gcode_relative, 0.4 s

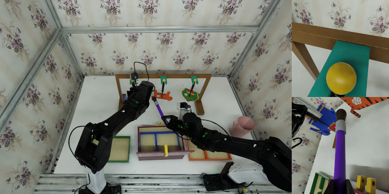R 301 -44 162, 72 59 -37, 13 -63 -76, 15. L 476 105 221, 90 20 -39, 21 -98 -2, 12. Camera -109 95 891, 61 -6 -79, -10 -99 0

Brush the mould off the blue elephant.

T1 G91 G1 X0.9 Y-0.2 Z0.1 A-0.2 B-0.3 C-0.1 S0.0
T2 G91 G1 X0.0 Y0.0 Z0.0 A0.0 B0.0 C0.0 S0.2
